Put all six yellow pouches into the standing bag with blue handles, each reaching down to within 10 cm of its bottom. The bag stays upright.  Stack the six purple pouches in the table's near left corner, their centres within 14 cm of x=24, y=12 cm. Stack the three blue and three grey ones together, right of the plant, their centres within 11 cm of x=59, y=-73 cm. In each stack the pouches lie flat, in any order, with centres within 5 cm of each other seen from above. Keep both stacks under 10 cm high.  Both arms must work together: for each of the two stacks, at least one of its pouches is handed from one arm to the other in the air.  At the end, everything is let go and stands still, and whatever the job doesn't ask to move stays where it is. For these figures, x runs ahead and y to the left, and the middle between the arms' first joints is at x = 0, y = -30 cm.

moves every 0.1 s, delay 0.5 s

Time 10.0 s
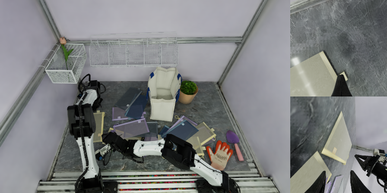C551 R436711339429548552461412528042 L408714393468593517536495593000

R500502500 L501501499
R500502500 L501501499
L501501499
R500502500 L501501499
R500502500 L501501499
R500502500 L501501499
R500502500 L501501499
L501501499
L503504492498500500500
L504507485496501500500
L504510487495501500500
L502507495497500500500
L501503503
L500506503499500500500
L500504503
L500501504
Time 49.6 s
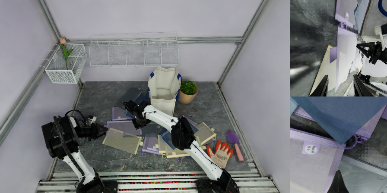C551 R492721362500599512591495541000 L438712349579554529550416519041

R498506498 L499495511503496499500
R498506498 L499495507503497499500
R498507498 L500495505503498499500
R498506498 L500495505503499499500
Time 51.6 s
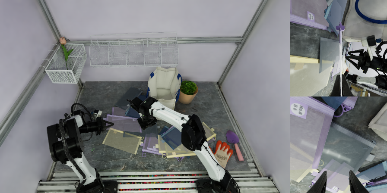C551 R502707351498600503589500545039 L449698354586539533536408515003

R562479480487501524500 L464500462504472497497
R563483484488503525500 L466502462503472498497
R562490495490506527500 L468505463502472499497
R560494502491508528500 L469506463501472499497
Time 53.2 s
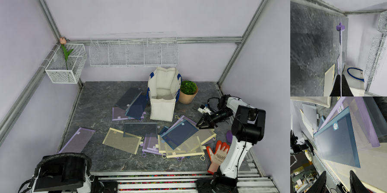C551 R580704352424563484563577505041 L401698309498532595501405532003

R496489499499502505500 L505503499499501497497
R496490499499502505500 L503502499
R497492499499502504500 L502501499
R498494499
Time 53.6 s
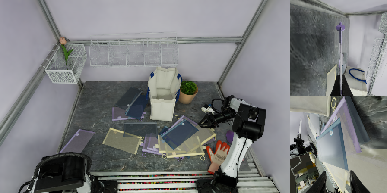C551 R584706355419557489557582506041 L400699309497533594502406533003

R499496500
R500498500
hold
hold
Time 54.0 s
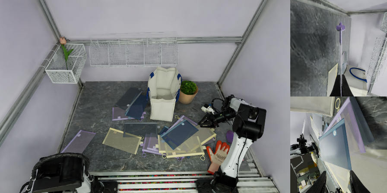C551 R583704355417554489554584505041 L401700308499535594501406535003

hold
L505511503
L510522505
L509523505
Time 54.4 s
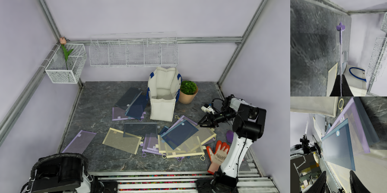C551 R582703355416553490552585504041 L402701308499534594500406534003

L502517503
L494509501498500504539
L495506501498500504539
L497513501492501502526
L499520500485501501500
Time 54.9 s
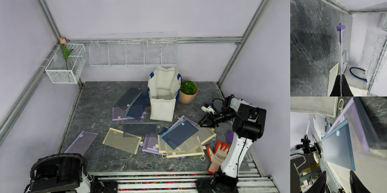C551 R582703355415552490552585504041 L405704309500534594498406534003

L498527498479501502500
L495531495476499501500
L493525483478498500500
L492517472480497500500
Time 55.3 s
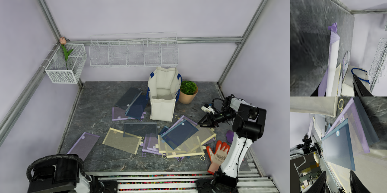C551 R582703355415552490552585504041 L405707309499535593498407535040

L492510463482498501500
L495505461483501502500
L501486466488504501500
L505467471492505500500
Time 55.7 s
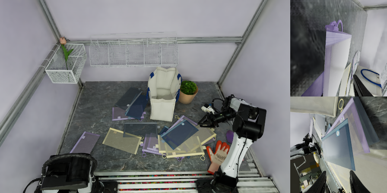C551 R582703355415552490552585504041 L406714309501551586501414551040

L514465499490515499460
L525471526486524497460
L541480548482530493481
L543484549479525492500
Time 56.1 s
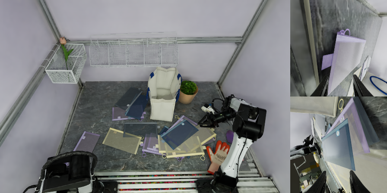C551 R582703355415553490552585504041 L403716298496565576496424565040

L542484545477519495500
L542483545476515499500
L546484543478511504500
L548484543480508508500
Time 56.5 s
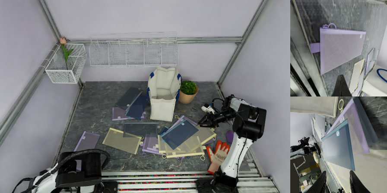C551 R582703355416553490553585504041 L407707300509573568513432572000

L551486541484504511500
L553486541486502512500
L557489538491500514500
L561490537494499515500
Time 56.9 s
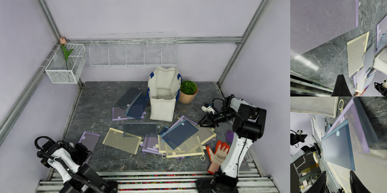C551 R582703355416553490553585504041 L427702315535584541540447574000

L565492532498498516500
L568493530500498516500
L570495526503497515500
L572497522505497515500
